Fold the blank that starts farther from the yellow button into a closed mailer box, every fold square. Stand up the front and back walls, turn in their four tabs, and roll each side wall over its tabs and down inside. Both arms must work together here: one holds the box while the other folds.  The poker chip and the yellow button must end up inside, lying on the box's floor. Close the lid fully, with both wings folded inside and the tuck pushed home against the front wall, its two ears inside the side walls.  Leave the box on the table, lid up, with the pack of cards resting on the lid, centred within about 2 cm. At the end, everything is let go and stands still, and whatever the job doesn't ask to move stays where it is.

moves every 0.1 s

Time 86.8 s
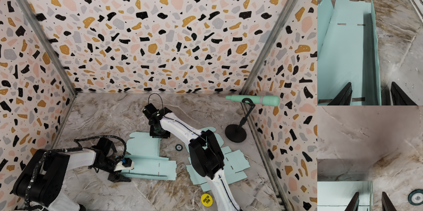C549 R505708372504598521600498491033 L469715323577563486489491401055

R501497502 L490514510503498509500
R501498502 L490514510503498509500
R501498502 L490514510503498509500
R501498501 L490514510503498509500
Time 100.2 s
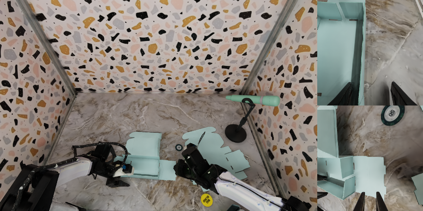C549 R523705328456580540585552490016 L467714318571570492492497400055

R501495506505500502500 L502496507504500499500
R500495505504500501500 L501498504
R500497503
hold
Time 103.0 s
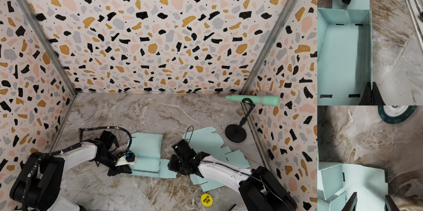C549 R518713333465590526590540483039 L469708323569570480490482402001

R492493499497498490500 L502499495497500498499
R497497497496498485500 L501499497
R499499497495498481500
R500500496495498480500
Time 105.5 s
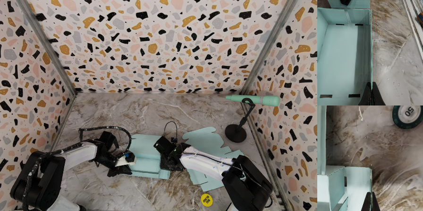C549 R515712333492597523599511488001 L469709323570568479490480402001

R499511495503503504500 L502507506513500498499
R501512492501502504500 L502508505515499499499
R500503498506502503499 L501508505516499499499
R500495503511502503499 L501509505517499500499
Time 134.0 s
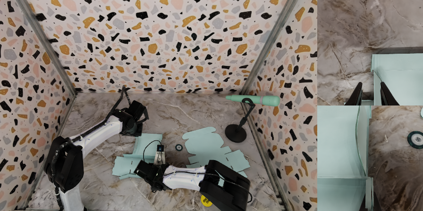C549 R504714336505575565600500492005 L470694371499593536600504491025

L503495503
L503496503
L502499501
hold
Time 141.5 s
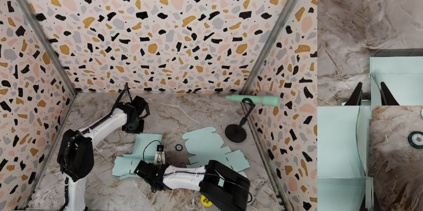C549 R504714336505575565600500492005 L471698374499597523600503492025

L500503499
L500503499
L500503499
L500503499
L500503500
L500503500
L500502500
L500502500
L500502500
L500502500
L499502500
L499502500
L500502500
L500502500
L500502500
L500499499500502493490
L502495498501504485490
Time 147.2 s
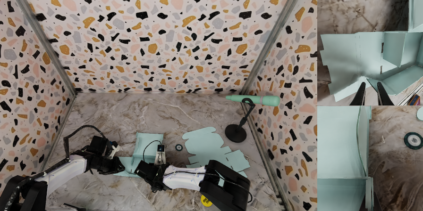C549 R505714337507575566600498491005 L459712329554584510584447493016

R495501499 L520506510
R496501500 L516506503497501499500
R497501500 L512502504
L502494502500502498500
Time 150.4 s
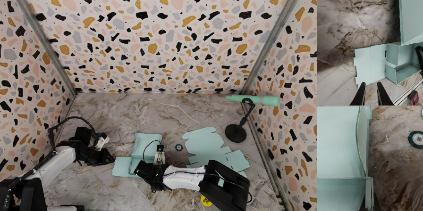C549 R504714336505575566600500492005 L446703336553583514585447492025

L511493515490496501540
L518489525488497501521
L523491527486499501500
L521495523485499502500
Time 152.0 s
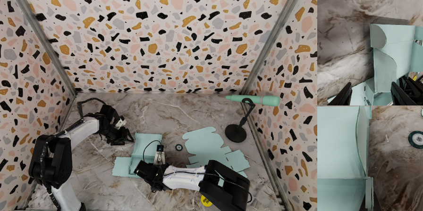C549 R504714336505575566600500492005 L463703360555584501584445498055

L514525494495498503500
L517520495496498503500
L515514493495499504500
L512509490494499504500
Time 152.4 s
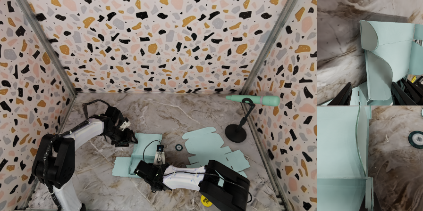C549 R504714336505575566600500492005 L469704358555584500584445498055

L507501492494499505500
L504493496495498504500
L503491501497498507500
L501494501498498510500
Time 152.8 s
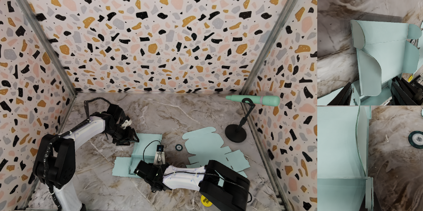C549 R504714336505575566600500492005 L471700359554584499584446499055

L499502497498499517500
L497509495497499522500
L495513494497500526500
L494516494497500529500
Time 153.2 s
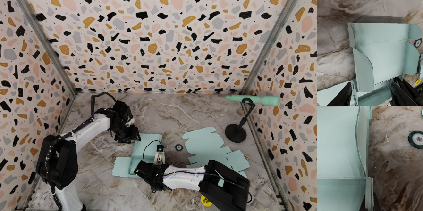C549 R504714336505575566600500492005 L473698359540592501591460495055

L493518494497500530500
L493518493496499531500
L494516494497499531500
L495514494498499532500
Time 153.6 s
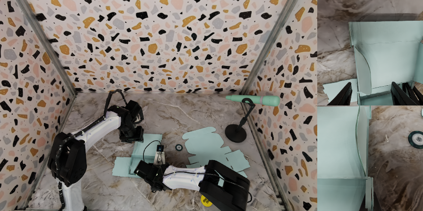C549 R504714336505575566600500492005 L475699359518598501598482492055

L495506493497501524500
L494499493496502517500
L487490498499501507500
L481486504502499500500
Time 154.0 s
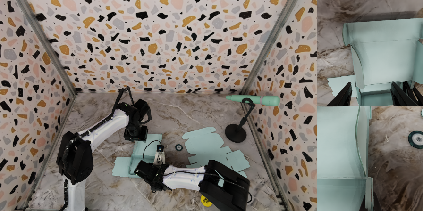C549 R504714336505575566600500492005 L477696359509600501599491489055

L474487504506499493500
L470484502510499487500
L467485493512500483500
L469488490513502481500
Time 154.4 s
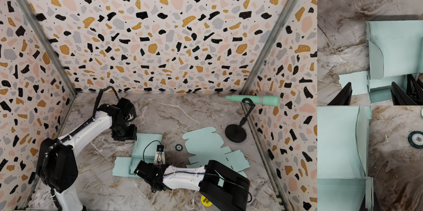C549 R504714336505575566600500492005 L465691357521597507597479491055

L482495495510503487500
L484500494510503487500
L483504492511503485500
L478513478508502485500
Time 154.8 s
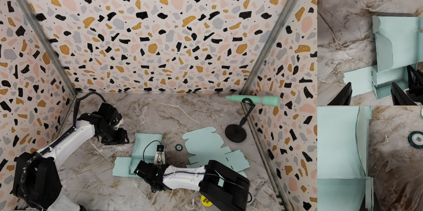C549 R504714336505575566600500492005 L457692352536592513593465490055

L476514477507501485500
L488512484506502488500
L494517483505504490500
L496519484504504491500
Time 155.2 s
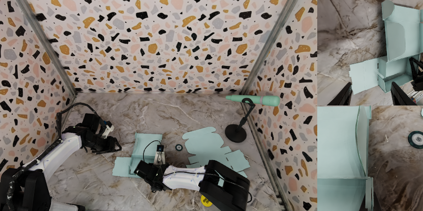C549 R504714336505575566600500492005 L450696345547587515588454490055

L495519482503504492500
L495516485503503493500
L498511491504503495500
L498510492502502497500
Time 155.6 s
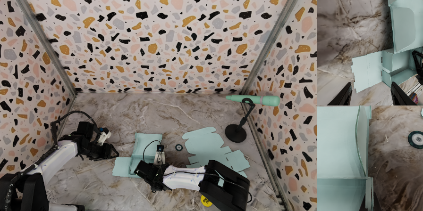C549 R504714336505575566600500492005 L447700340553584515585449489055

L498509492501501498500
L497510492500499499500
L497511490499499500500
L497510491498499500500
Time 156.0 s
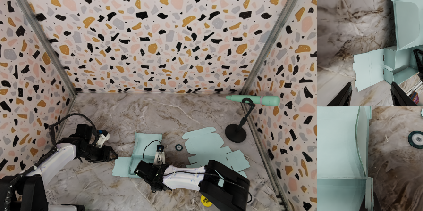C549 R504714336505575566600500492005 L446702338553583515585448489055

L497510491
L496511491498498500500
L497510491
L499508494
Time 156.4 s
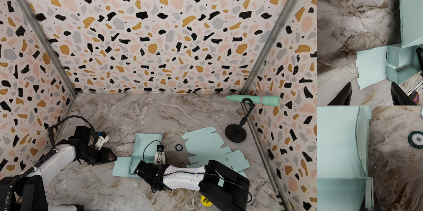C549 R504714336505575566600500492005 L445703337553583514585447492055

L500506496
L500506496
L500506496
L500506496
L500504497
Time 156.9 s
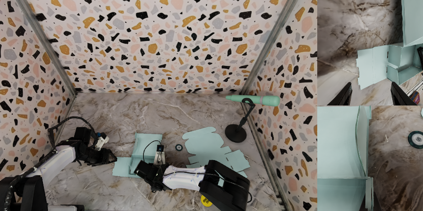C549 R504714336505575566600500492005 L445704336553584514585447492055

L500502499
hold
hold
hold
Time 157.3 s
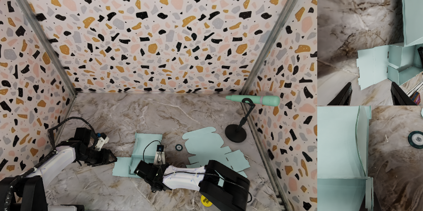C549 R504714336505575566600500492005 L445704336553583514585447492055

hold
R503495499500500499496 L500500499499500500484
R506491497499500497496 L500500500499500500484
R503487499500500499496 L500507506502499500491
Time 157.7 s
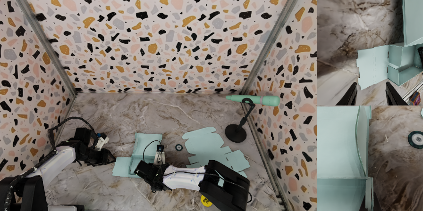C549 R504714336506575565600499492005 L445705336553583515585447491040

R499482501500500501496 L501514512505499500500
R498482501 L502524508503499500500
R497484501 L503530502499499500500
R495485502501500503496 L507525499497498500500
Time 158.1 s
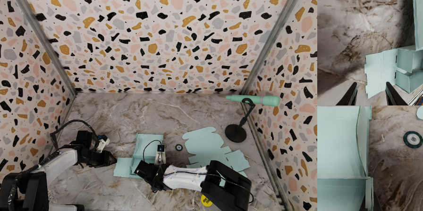C549 R505714336507576565600497492005 L445711336553583516585447492040

R494485502502500503496 L511518499497497500500
R494485502502500504496 L516509502498497500500
R494486502502500504496 L519506502
R494486503502500504496 L513504498496498507500
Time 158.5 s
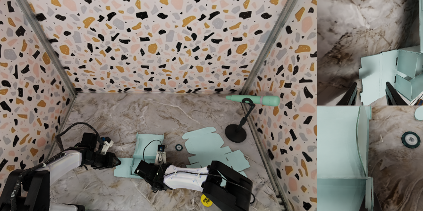C549 R506712335508576564600497492005 L450713336554583515584446493040

R492488504502500504496 L504503493495498514500
R493492503502500503496 L501498496496497516500
R496496502 L500491501499497515500
L500487507501496512500
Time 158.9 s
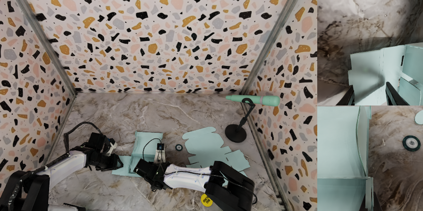C549 R504710336506576565600499492005 L453713333544589513590456494040

L500488508502496515500
L501490507502496518500
L502491506502497520500
L501492506503497521500
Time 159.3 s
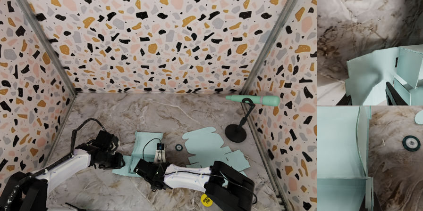C549 R504710336506576565600499492005 L455710334532594515595469493040

L497495506502496517500
L495499505502498515500
L495503505501500514500
L496503505501500512500
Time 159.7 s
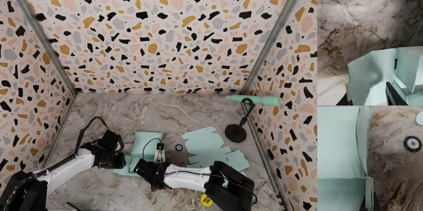C549 R504710336505575566600500492005 L455709334522596517597479492040

L497502505500500509500
L496500505501499506500
L496500505500499505500
L497500504500499504500
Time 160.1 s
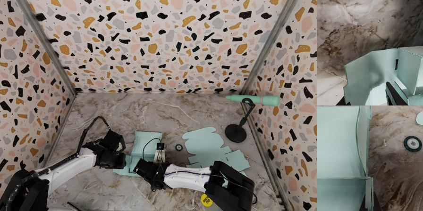C549 R504710337505575566600500492005 L455710334519597517598482491040

L498500504500499504500
L498500504500499504500
L499500502
hold
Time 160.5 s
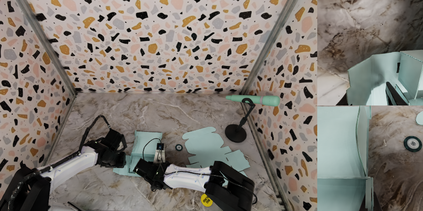C549 R504710337505575566600500492005 L455710335515597517599486492040

hold
hold
hold
hold
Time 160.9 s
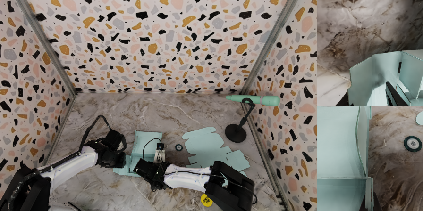C549 R504710337505575566600500492005 L455710335514597517599487492040

L499500500501501501460
L497499500502501502460
R499503500500500501496 L497499500502501502483
R500506501 L496499500
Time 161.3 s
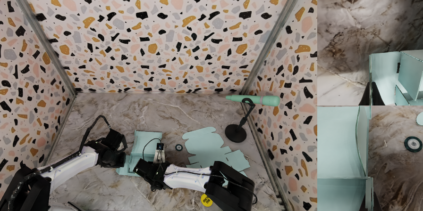C549 R503710337505575566600501492005 L455710335514597518599487492000

R500510501 L501496497500500499500
R500515500 L506494495498500496500
R501517499 L511489495498499494500
R502518499499500499496 L515484495498498494500
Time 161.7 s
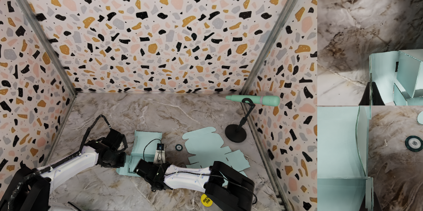C549 R504711337504575566600502492005 L456709335514597517599487492000

R502516499 L514486496499498494500
R500513500 L515487497499498494500
R499511501 L514490498500498494500
R499510501 L515490499500498494500
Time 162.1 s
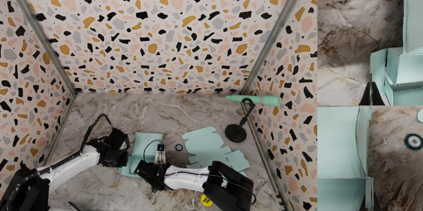C549 R504712336505575566600500492005 L459706334516597516599485492000

R499510501 L515491500501498494500
R498509501 L515491501501498494500
R498508501 L512492501501498495500
R499506500 L511493501501500495500
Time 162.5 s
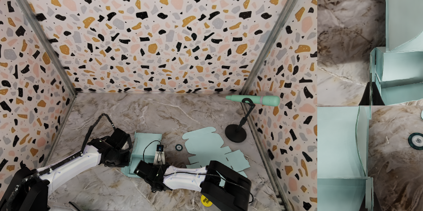C549 R503713337504575566600501493005 L462705334518597517598483493000

R501504499 L511494501501501496500
R503503498 L511495500500501496500
R503503498 L510495500500501496500
R504503498 L507497500500501497500
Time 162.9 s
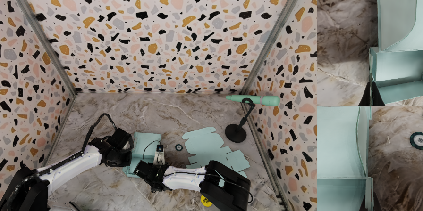C549 R503714337503574567600502493005 L464704334519597517598482493000

R503503498 L505497500
R503503498 L505498500
R503502498 L504498500
R503502498 L504498500
R503502498 L504498500
R502502498 L504498501
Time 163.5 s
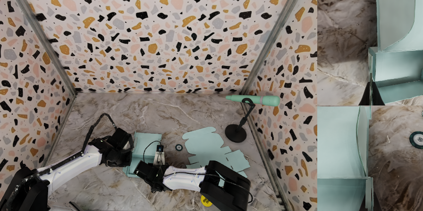C549 R503714336503575567600502492005 L464704334520597517598481492000

R502502498 L503498501
R502502499 L503498501
R502502499 L502498501
R502502499 L501498501
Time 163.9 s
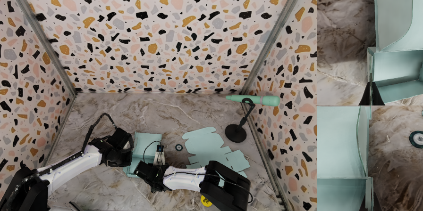C549 R503714336504575566600502492005 L465704334521596517598480492000

R502502499
R502501499
hold
L500499501501500500540
L500499501501500500540
L499500500501500500525
R498499501 L498501499
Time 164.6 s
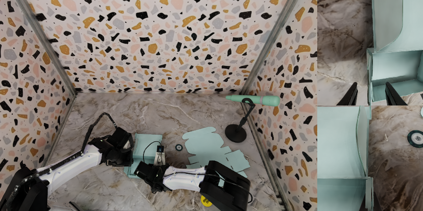C549 R504714336505575566600500493005 L465703334522596517597479492039

R498499501 L498502499
R498499501 L498502499
R498499501 L498502499
R498499501 L492493499503499503500
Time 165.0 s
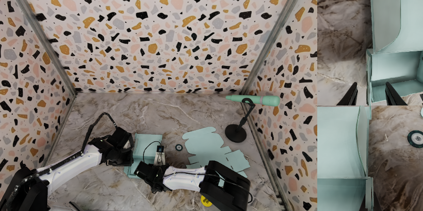C549 R504714336505575566600500493005 L466703334523596517597478492039

R498499501 L487485499505498504500
R498499501 L481475497506499503500
R498499501 L476471495505501502500
R498500501 L473478499504502501500
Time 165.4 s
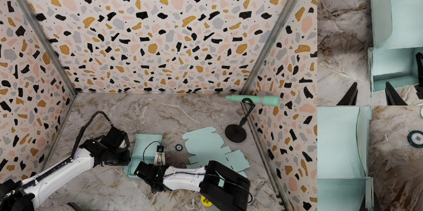C549 R504714336505575566600500493005 L462695334524594525597478491039

R498500501 L470485505504502501500
R498499501 L476501510504500500500
R498499501 L484513510504499500500
R498500501 L497523503501499500500
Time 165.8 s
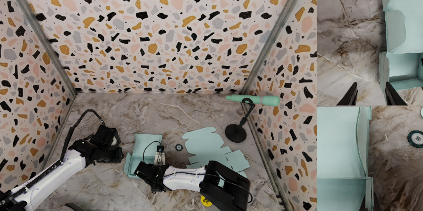C549 R504714336505575566600500493005 L455695337523593529597479492039

R498500501 L506524498498498501500
L517517500
L524514501
L526516503500498500500
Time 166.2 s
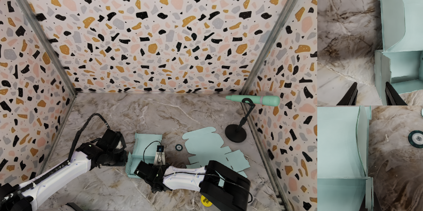C549 R504714336505575566600500493005 L461699335523593528597478491039

L525516506501498499500
L520521508502498499500
L515525507502499500500
L507522505
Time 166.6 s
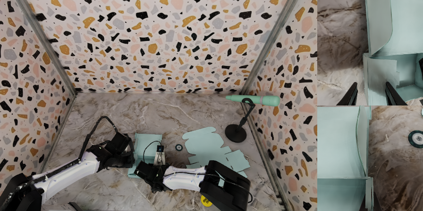C549 R504714336505575566600500493005 L467704335525593528597477490039

L500520505501499502500
L494518504501498504500
L491519502500499505500
L490520501499499506500
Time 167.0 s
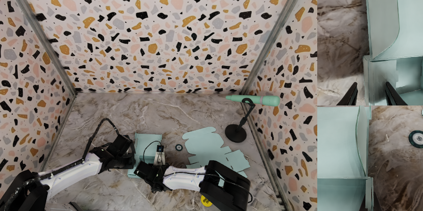C549 R504714336504575566600501493005 L467708336524592530597478490039

L490518501499499506500
L492515500499500506500
L492515498498500505500
L491515497498500505500
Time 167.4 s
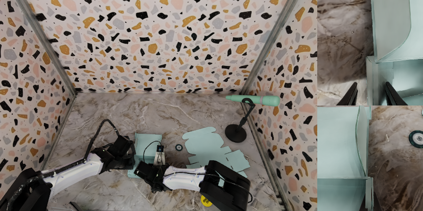C549 R504714336504575566600501493005 L467710336522593530598480491039

L490517496497500505500
L491516496497500505500
L492513497497500505500
L493511498498500505500
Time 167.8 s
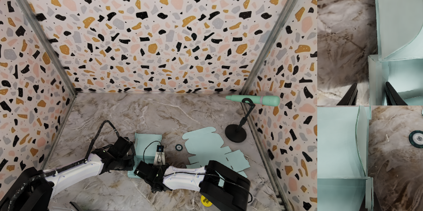C549 R504714336504575566600501493005 L466711335521593529598481491039

L494510498498500504500
L493510498498500504500
L493510498498500504500
L495508498498501503500
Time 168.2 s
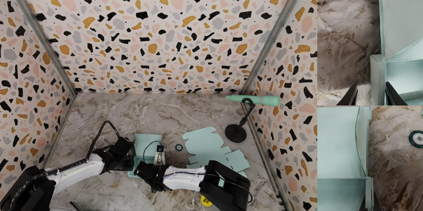C549 R504714336504575566600501493005 L465713335519594528598483492039

L496505498
L497502500
L498501500
hold
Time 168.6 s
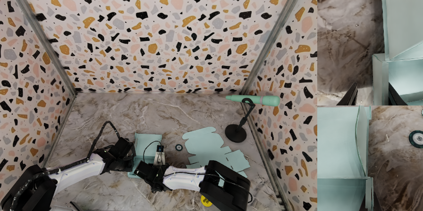C549 R504714336504575566600501493005 L465714334518595527598484490039

hold
hold
hold
hold
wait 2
